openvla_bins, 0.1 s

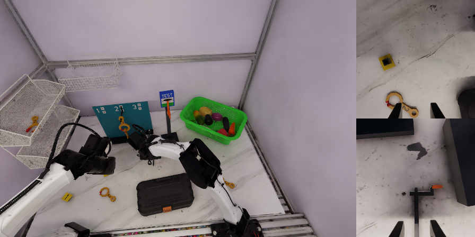R -137 187 897, -2 25 97, 100 -6 4, 27. L -300 211 733, 2 33 95, 100 -1 -2, 27. Camera 822, -1 -70 -72

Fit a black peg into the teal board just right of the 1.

128 128 128 128 128 128 78 128 128 128 128 128 128 77
